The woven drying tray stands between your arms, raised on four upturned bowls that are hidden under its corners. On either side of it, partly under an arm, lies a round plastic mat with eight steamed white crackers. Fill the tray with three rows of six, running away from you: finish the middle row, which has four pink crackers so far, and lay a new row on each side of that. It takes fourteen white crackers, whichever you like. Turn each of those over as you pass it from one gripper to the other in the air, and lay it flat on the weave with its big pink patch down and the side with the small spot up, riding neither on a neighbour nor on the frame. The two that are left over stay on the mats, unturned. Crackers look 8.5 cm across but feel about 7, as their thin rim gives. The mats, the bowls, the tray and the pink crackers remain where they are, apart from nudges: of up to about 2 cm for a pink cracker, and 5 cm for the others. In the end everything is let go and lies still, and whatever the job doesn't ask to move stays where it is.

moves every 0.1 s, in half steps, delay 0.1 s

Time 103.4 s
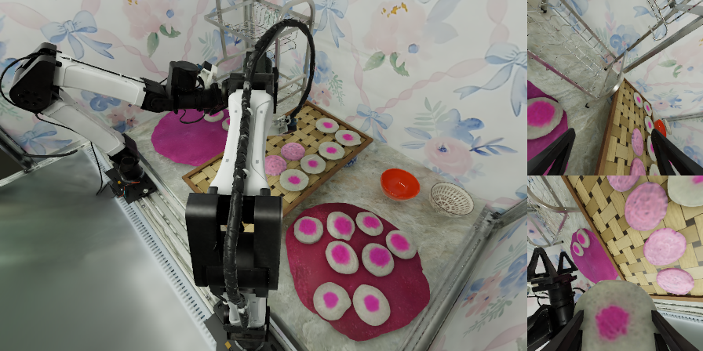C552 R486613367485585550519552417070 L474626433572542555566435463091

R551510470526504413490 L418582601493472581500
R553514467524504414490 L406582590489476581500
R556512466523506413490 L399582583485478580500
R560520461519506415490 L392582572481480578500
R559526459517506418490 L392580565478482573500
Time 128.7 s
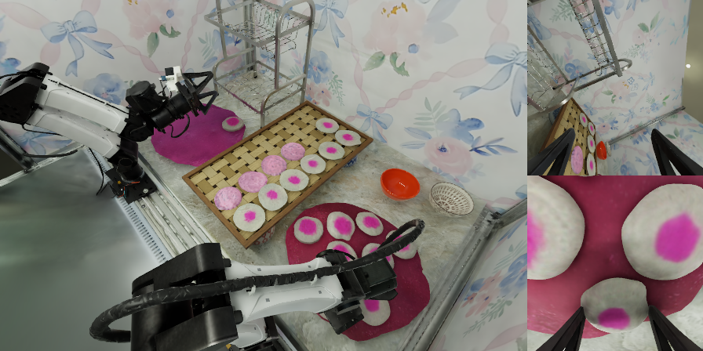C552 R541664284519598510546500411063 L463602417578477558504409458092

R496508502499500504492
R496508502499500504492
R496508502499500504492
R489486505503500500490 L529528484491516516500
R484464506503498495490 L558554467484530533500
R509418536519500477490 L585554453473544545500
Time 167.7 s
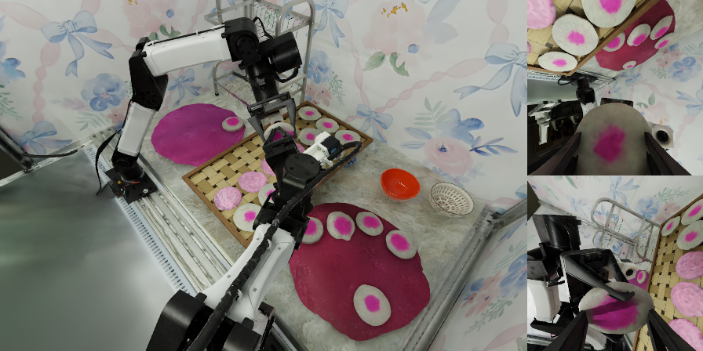C552 R510602360489503599541591502066 L510604358531561427594469514067

R501492488502502497527 L501494513503498495490
R542512461495520487518 L504488557525494479490
R585540436486540478500 L506482598547490462490
R629566423473556473500 L506486625567490454490
R648582424461562472500 L507490628579492451490
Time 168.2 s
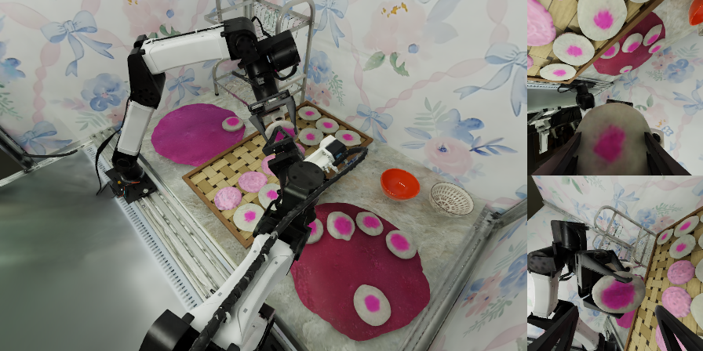C552 R518602352500502600553585498092 L511606368539566435590459512066

R654596426446562476500 L509500612587498454490
R651606419437562477500 L512516604590502461490
R642598408431556480500 L516520605593504466490
R635588400428550480500 L521520608596504468490
R621588390422542486500 L521518611599506475490
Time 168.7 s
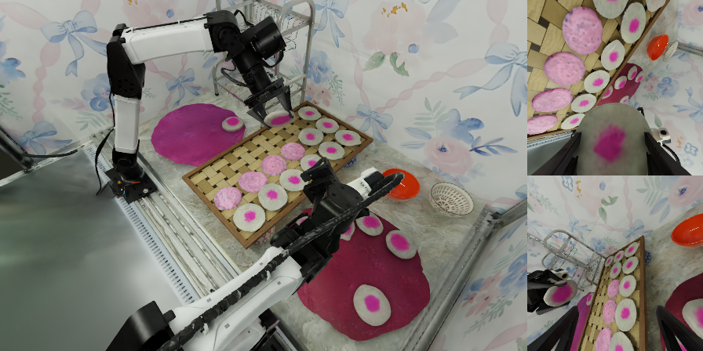C552 R546615337537528588559566454092 L511612385552579468580442487066

R603592380417538492500 L523512612601506479490
R580596368412530499500 L523510612602508484490
R562596358410524505500 L521512608601508489490
R542600345411516515500 L520514606601508496490
R522600339411512525500 L520514606602506502490
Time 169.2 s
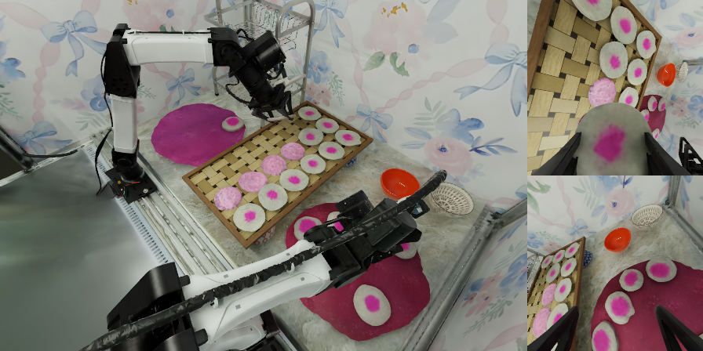C552 R564628315555560559551532420092 L514623401554584506575455452066

R501600336418510535500 L523522602597506508490
R485598339427508544500 L522538600594504516490
R480586363447514543500 L520562586573502522490
R481570388465518539500 L514584569555498527490
R476556424477516533500 L514554559538496520490
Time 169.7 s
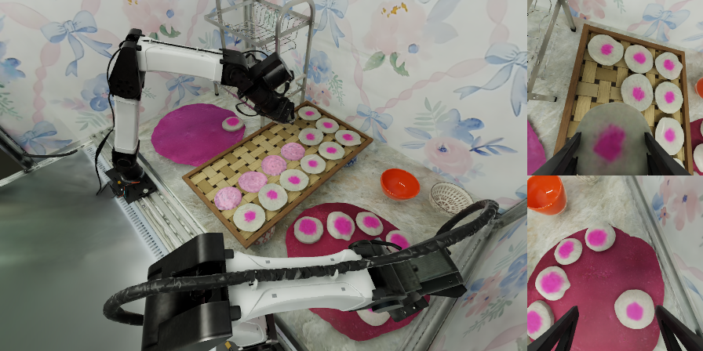C552 R567643290544585529542509410092 L517634413548579537574486434066

R477546447485514528500 L515518555529492508490
R478532465488512521500 L512486545523492499490
R481520472490512517500 L512472535521492495490
R482514477492510514500 L511470533518494496490
R482514477492510514500 L509472529517494497490
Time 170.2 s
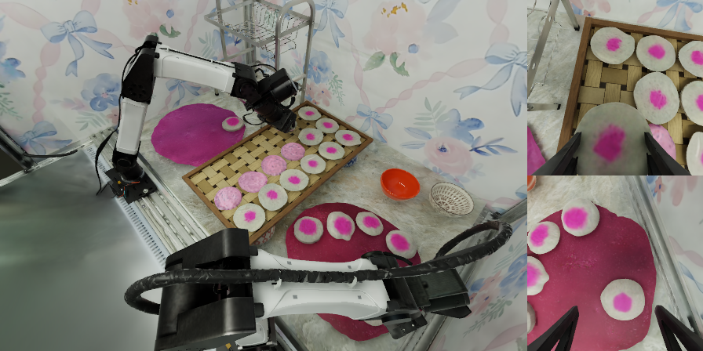C552 R567647286539588525540508409092 L518639416545580541574493433066

R484512478492510514500 L507472527515494496490
R484512478492512514500 L507474527515494496490
R486510482493510513500 L504480525514494498490
R489506487497508508500 L502488518510494500490
R493504493499506504500 L500496510506496502490
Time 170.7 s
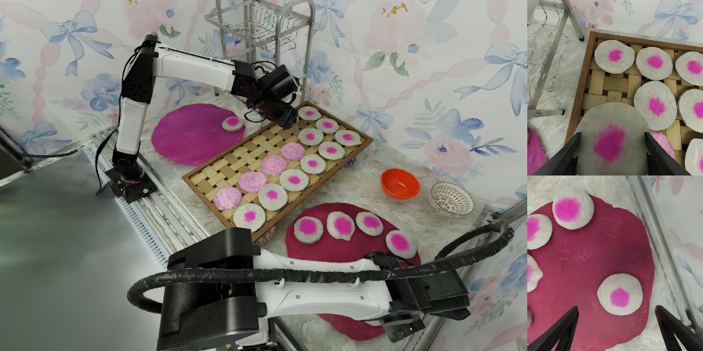C552 R565648284536591521538507408092 L519636419546576546575495434066

R498502496 L499502504
L497506500
L497506498
L497504498
L497504498
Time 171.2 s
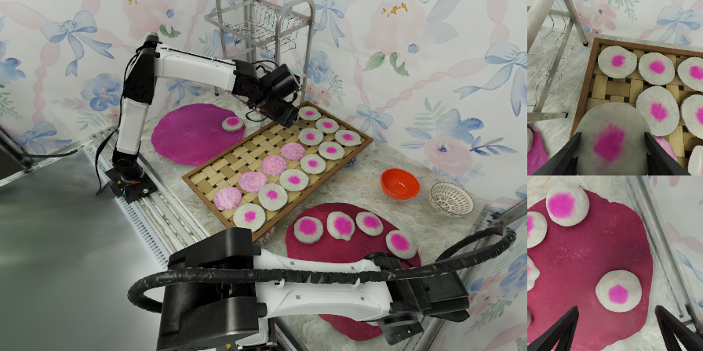C552 R564648283535591520536507407092 L520636420545575548576497435066

L497502498
hold
hold
hold
hold
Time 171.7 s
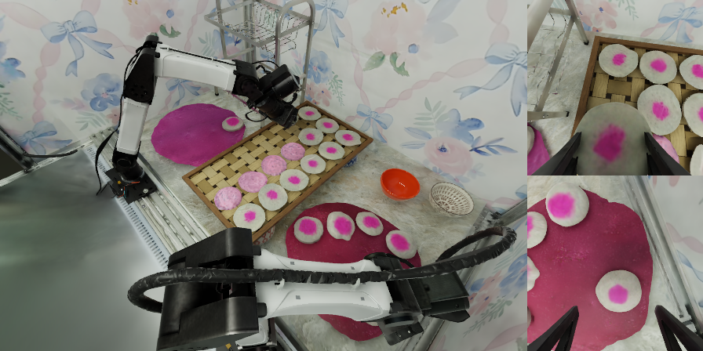C552 R564648283535591520536507407092 L519636419544576548576497435066

hold
R502514501496500502500 L513506512500498497490
R502530501493502507500 L525512527500496497490
R500548500490502515500 L533528540498492499490
R498558499487502518500 L535542544500492500490
R497560500489500519500 L527556534499494504490
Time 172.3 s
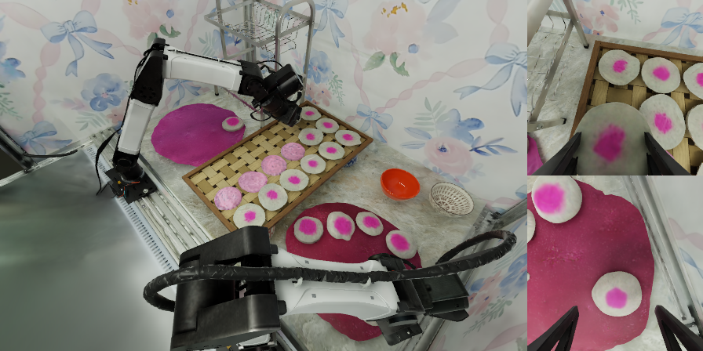C552 R565655283529594517534506406092 L523639425543576549578497437066

R500556500490500520500 L521564525498496506490
R500542500493500517500 L515552513498498506490
R502530501495500514500 L510538507
R500516503497498508500 L508518503
R499510504 L506506502498500499490
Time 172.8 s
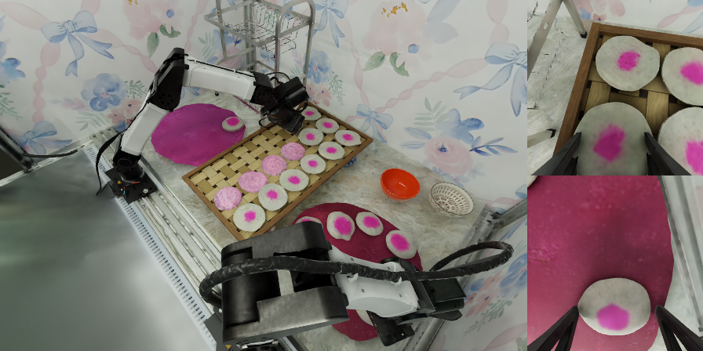C552 R565663282518597514533507406092 L525650428537579549579501439066

R496506502 L506504502
R493506503 L506504502
R493506503 L503506500
R493506503 L501506498
R493506503 L500506500
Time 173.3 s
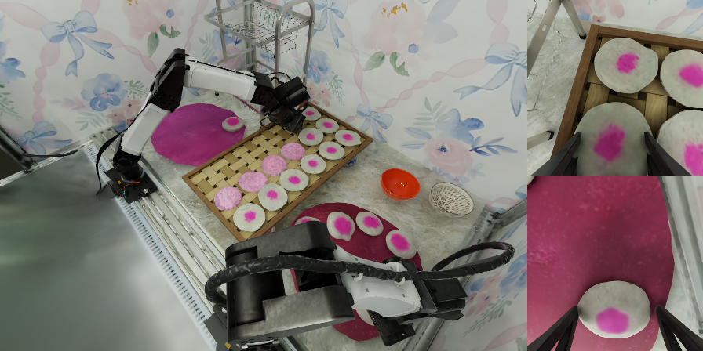C552 R565663282518597514533507406092 L526650428538578549579501439066

R493506503 L500504500
R493504503
R493504503
R493504503
R493504503
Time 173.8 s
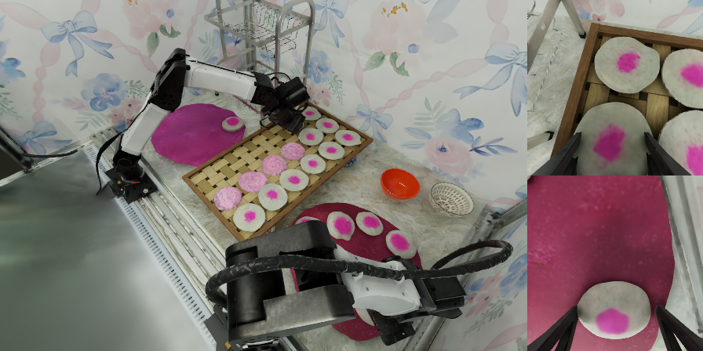C552 R565664282518598513533506406092 L526650428538579549579500439066

R495504504
R496502502
R496502502
R496502502
R498502503
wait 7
R499502502500500500462 L501502498500500500514
R499502502500500500462 L501502498500500500513
R499502494497502500479 L500502500500500500510
R497502493499502502487
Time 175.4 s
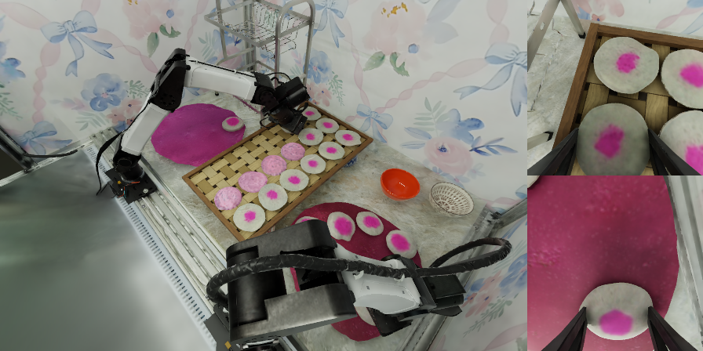C552 R565664283518597514534507406067 L526650428538579549579500439078

R497502493499502502487
R497502493499502502487
R504468501500502486490 L497472488495500494500
R513432509504500471490 L495442477490500486500
R531380542518504447490 L483402451470498476500
R557334578529506425490 L468364431450494467500
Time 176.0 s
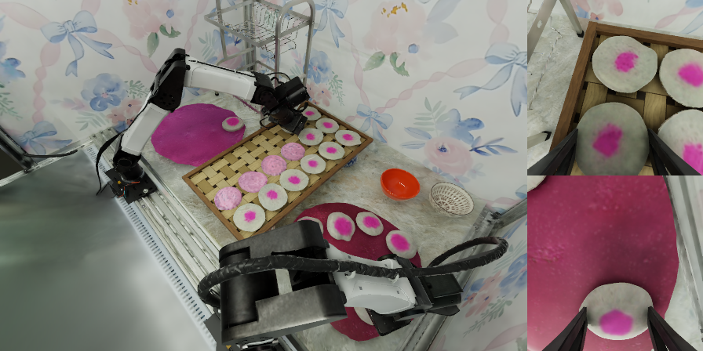C552 R564660284523596515535506406067 L526649426539580545579496439078

R562322616545504419490 L460340415436492462500
R554330637558504426490 L454340406428490463500
R533346646569504441490 L447370398421490473500
R520348654579502451490 L444400396416492484500
R502340659589498458490 L444412396413492492500
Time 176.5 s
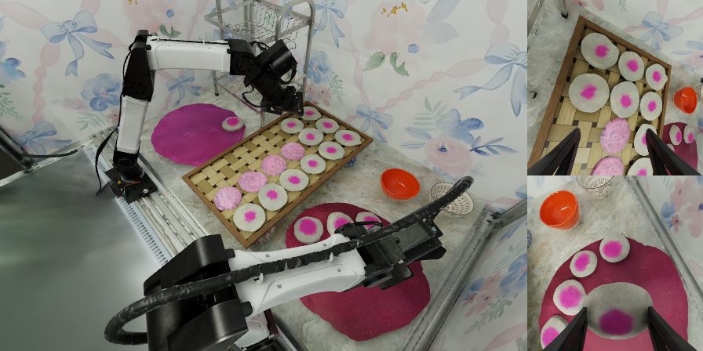C552 R568636310553574541541520411067 L520625411555582514577457453078

R486332660596496465490 L446404397413490494500
R462332650601492476490 L444392396414490497500
R443332641602486484490 L442386392414490497500
R419338624601482496490 L441388394413492504500
R403340612599476502490 L440394395413492509500
